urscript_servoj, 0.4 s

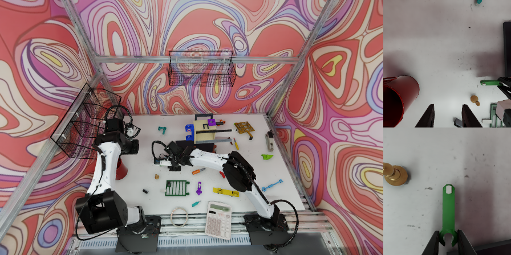R joints 58 133 104 -28 -4 -39, 300 181 44, 22 48 -85, 96 4 28, 20. L joints 12 79 74 -62 7 11, 309 347 201, 40 -4 -91, -1 -100 5, 30. Camera -123 65 890, 64 -2 -77, -2 -100 1
servoj([1.0061, 2.3292, 1.8125, -0.4932, -0.0747, -0.6737]) # right
rq_move(200) # right
servoj([0.2145, 1.3745, 1.2917, -1.0769, 0.1178, 0.1917]) # left
rq_move(172) # left

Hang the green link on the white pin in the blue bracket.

servoj([0.9956, 2.1838, 1.7232, -0.5010, 0.0228, -1.0714]) # right
rq_move(255) # right
servoj([0.1612, 1.3807, 1.2830, -1.0973, 0.1380, 0.1016]) # left
